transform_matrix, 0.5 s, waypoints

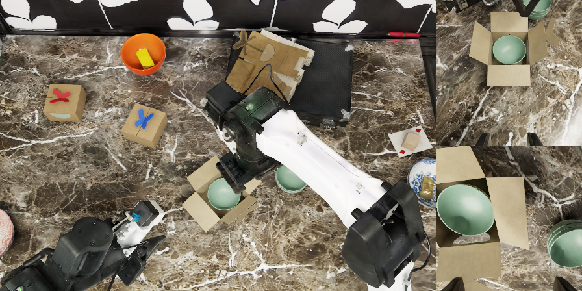R 291 -52 127, -3 -3 -100, 55 -83 1, 70. L 168 131 156, 50 -57 -65, -75 -66 0, 30. Camera -1 -3 939, 40 2 -92, 1 -100 -2
right matrix: 0.833 0.552 -0.033 0.291 0.551 -0.834 -0.029 -0.052 -0.044 0.006 -0.999 0.127; gripper: 0.070
left matrix: 0.432 -0.750 0.501 0.168 -0.487 -0.662 -0.570 0.131 0.759 0.002 -0.651 0.156; gripper: 0.030

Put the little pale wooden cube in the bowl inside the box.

right matrix: 0.974 0.213 0.081 0.332 0.215 -0.977 -0.011 -0.203 0.077 0.029 -0.997 0.127; gripper: 0.064
